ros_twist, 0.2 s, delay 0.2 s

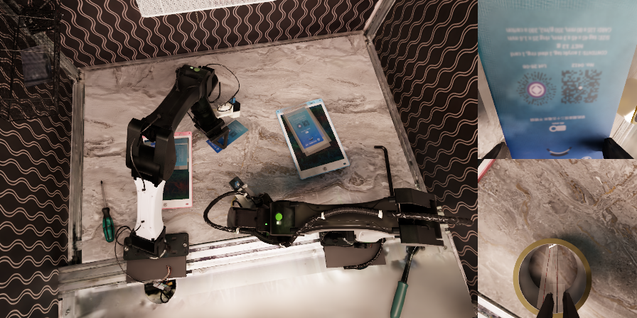R 94 11 93, 38 25 -89, 57 -82 1, 10. L 316 96 77, -42 -26 -87, -71 -51 49, 75. Camera -25 36 918, 31 -1 -95, -7 -100 -2

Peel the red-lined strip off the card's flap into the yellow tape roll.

right_twist: {linear: {x: 0.000, y: -0.001, z: -0.002}, angular: {x: 0.00, y: 0.00, z: 0.00}}
right_gripper: {position: 0.003}
left_twist: {linear: {x: 0.000, y: 0.000, z: 0.000}, angular: {x: 0.00, y: 0.00, z: 0.00}}
left_gripper: {position: 0.062}
